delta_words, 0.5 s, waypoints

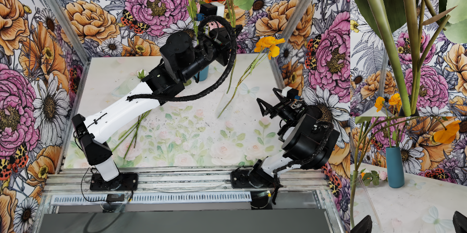R 384 702 483, -54 0 84, 84 1 54, 95. L 156 341 447, 81 -26 53, 50 -17 -85, 1. Camera 888, -2 88 48, 100 2 0

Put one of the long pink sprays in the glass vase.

R right 0 tipaway 0 close 1 L right 5 up 11 near 7 tipaway 2 tipright 4 close 1
